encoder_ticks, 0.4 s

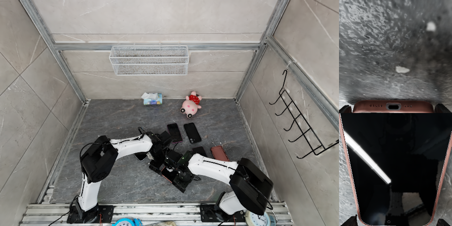R joints 52 84 45 -53 0 0, 136 -136 31, -2 -2 -100, 78 -62 0, 72. L joints -50 118 82 -49 22 -103, 212 -37 18, -25 -29 -92, 79 -61 -2, 82. Camera -117 -57 888, 64 -1 -77, -1 -100 0
2639,3008,2562,1450,2052,2046,72,1484,3396,2978,1492,2299,879,82

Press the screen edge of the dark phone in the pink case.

2664,3006,2554,1458,2074,2066,72,1484,3396,2978,1492,2299,879,81
